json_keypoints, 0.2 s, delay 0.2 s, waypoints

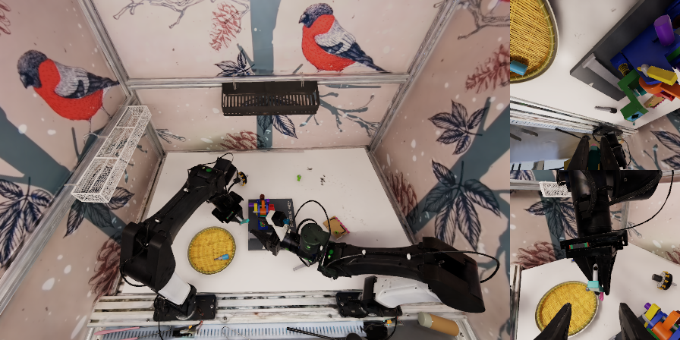R 191 57 229, 50 86 -11, 86 -51 -3, 41. L 243 122 177, -11 -41 -90, 71 -66 22, 11. Camera -119 63 883, 64 0 -77, -2 -100 -1
{"right": {"points": [130.7, -45.5, 241.9, 165.1, 72.8, 230.1, 217.2, 41.9, 228.1]}, "left": {"points": [256.1, 172.0, 285.5, 254.4, 111.8, 180.5, 231.9, 132.7, 173.6]}}

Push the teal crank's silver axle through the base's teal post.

{"right": {"points": [131.9, -44.5, 242.6, 166.0, 74.0, 231.4, 218.3, 43.2, 229.4]}, "left": {"points": [256.7, 171.5, 285.2, 249.9, 115.3, 178.9, 235.5, 128.7, 174.7]}}
